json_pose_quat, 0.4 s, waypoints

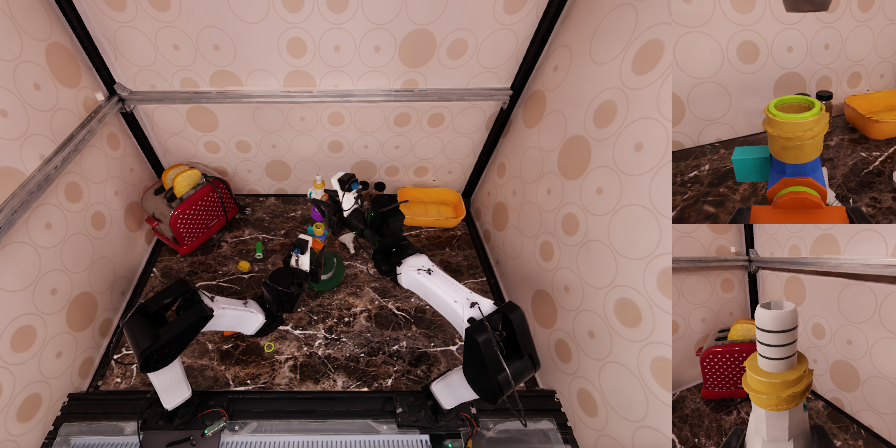R 394 -27 349, 66 75 2, 75 -66 -1, 31. L 367 -2 185, 93 -36 -1, -37 -93 -1, 45. Camera -131 -52 878, 64 -1 -77, -1 -100 1
{"right": {"position": [0.394, -0.027, 0.349], "rotation": [0.297, -0.639, -0.287, -0.649], "gripper": 0.031}, "left": {"position": [0.367, -0.002, 0.185], "rotation": [0.126, 0.697, -0.137, 0.693], "gripper": 0.045}}

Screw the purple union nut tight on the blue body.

{"right": {"position": [0.394, -0.022, 0.325], "rotation": [0.294, -0.641, -0.292, -0.646], "gripper": 0.021}, "left": {"gripper": 0.034}}
